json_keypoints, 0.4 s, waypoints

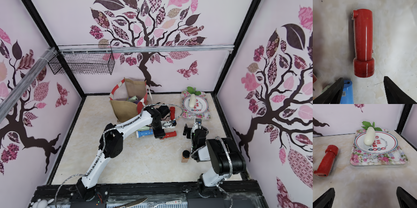R 360 -306 89, 94 -9 -34, -10 -99 -3, 93. L 327 -84 75, 4 -19 -98, -99 -17 0, 65. Camera -128 -59 913, 64 0 -77, -2 -100 -1
{"right": {"points": [247.4, -296.0, 129.1, 365.9, -250.1, 90.7, 354.1, -362.8, 86.9]}, "left": {"points": [322.4, -61.3, 192.2, 284.7, -91.8, 74.4, 368.6, -77.1, 74.6]}}

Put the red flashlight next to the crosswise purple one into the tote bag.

{"right": {"points": [247.4, -296.0, 129.1, 365.9, -250.2, 90.7, 354.0, -363.0, 87.0]}, "left": {"points": [325.4, -71.3, 134.8, 285.9, -99.5, 16.9, 370.5, -84.9, 16.3]}}
